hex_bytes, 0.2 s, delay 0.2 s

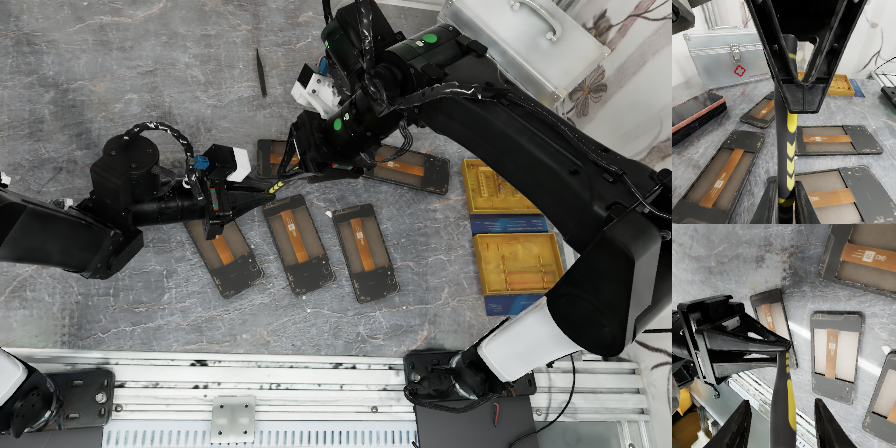R 36 546 272, -51 85 -15, 82 53 23, 43. L -9 606 269, 95 20 25, 26 0 -97, 12. Camera 707, 14 93 35, 99 -15 0

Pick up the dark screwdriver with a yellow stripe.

8027F784B8008008008D67FC8027FF800800800FFF
